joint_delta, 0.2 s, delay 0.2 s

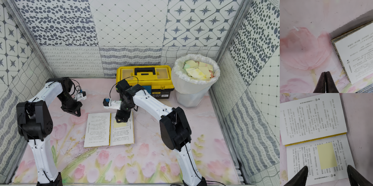R joints 37 126 112 -59 -18 -43, 365 46 103, 3 42 -90, 99 -12 -2, 70. L joints 2 124 103 -75 12 25, 396 293 61, -12 -21 -97, -35 -91 24, 0. Camera -111 -64 884, 63 0 -78, 0 -100 0

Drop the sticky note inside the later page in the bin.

R496542531435533378501
